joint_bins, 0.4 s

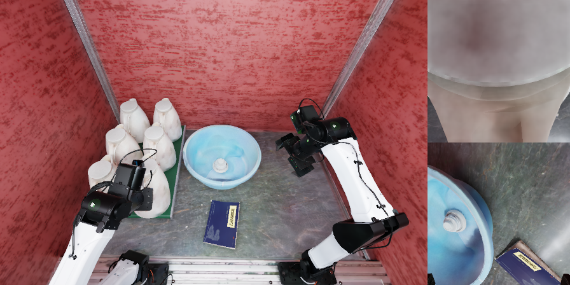R joints 14 92 113 -92 0 77, 304 -223 300, 32 8 -95, -83 -46 -31, 89. L joints -15 49 65 -75 -11 -13, 191 283 244, 55 5 -84, 1 -100 -5, 24. Camera -125 66 867, 67 -3 -74, -2 -100 3

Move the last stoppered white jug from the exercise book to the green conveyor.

128 128 128 128 128 128 254 152 131 127 131 143 145 0
